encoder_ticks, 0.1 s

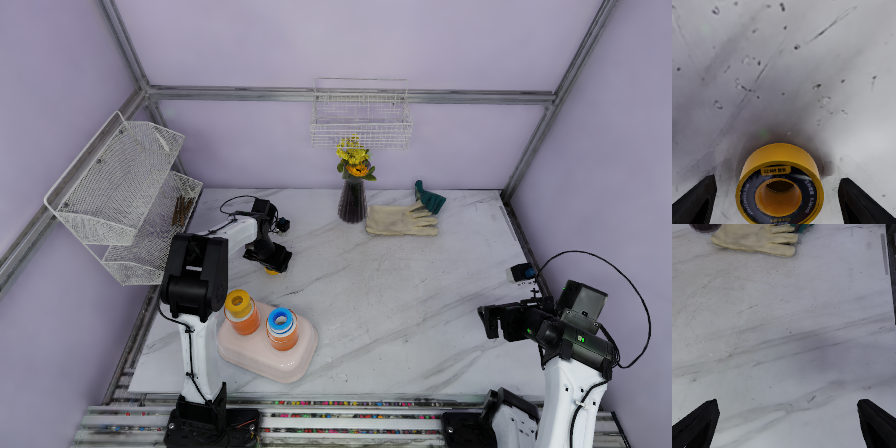R joints -31 39 43 -55 -27 -31, 207 -333 191, 69 12 -71, 17 -99 0, 95. L joints -8 121 86 -43 3 16, 432 231 23, 18 -9 -98, -42 -91 0, 82. Camera -139 36 880, 65 0 -76, 1 -100 0
1694,2495,2533,1418,1737,1693,95,1954,3424,3027,1553,2082,2231,82

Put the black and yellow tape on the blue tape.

1694,2495,2533,1418,1737,1693,96,1954,3425,3024,1556,2081,2231,82
